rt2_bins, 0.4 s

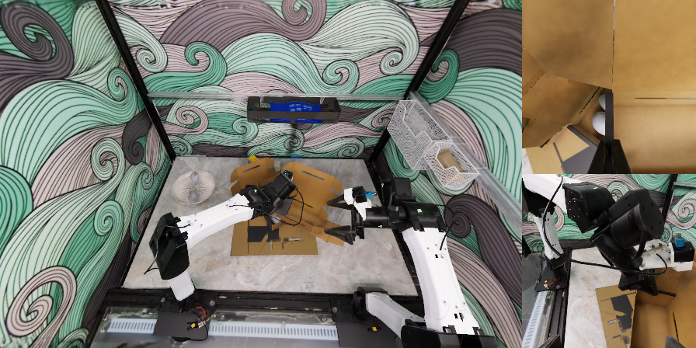R 185 -154 325, 19 90 -38, 98 -21 -1, 92. L 319 -21 201, 59 -28 -76, -45 -89 -2, 6. Camera -139 30 882, 65 4 -76, 5 -100 -1

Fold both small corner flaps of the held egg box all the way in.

0 129 130 124 128 128 128 0 106 160 123 128 128 156 251
